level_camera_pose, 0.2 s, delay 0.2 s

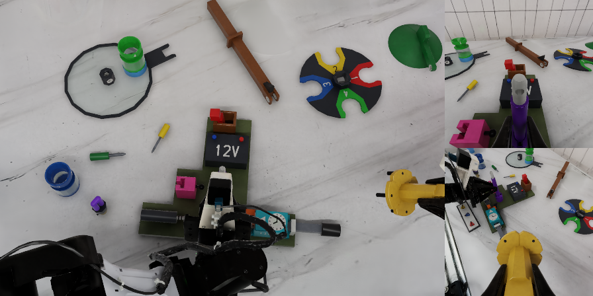R 294 631 213, -67 62 41, 52 0 85, 26. L 7 772 271, 8 26 96, 100 0 -8, 13. Camera 853, 1 91 41, 100 -1 0
R573658303433562541552500585026 L502693318508526596600500492013

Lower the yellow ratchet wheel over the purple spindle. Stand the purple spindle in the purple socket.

R573658303433562541552500586000 L502693318508525596600500492035
